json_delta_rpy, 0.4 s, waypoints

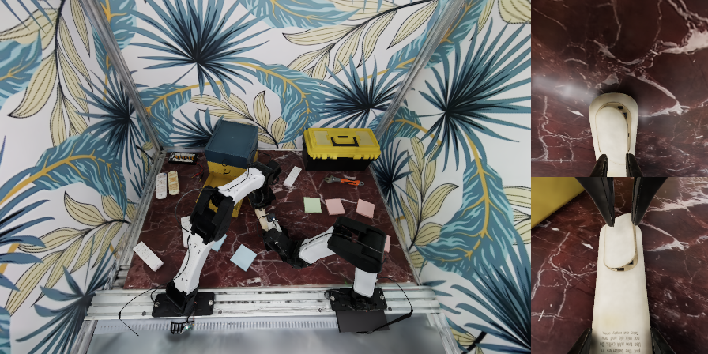R 269 1 14, 75 28 -60, 36 -93 2, 44. L 352 32 57, -3 -5 -100, 37 -93 4, 14. Camera -113 76 901, 60 -6 -80, -3 -100 5

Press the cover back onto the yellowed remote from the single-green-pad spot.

{"right": {"position": {"x": -0.1, "y": 0.2, "z": 0.1}, "grip": 0.00}, "left": {"position": {"x": -10.4, "y": 9.6, "z": -53.3}, "rotation": {"roll": 2.6, "pitch": 2.3, "yaw": -0.2}, "grip": 0.14}}
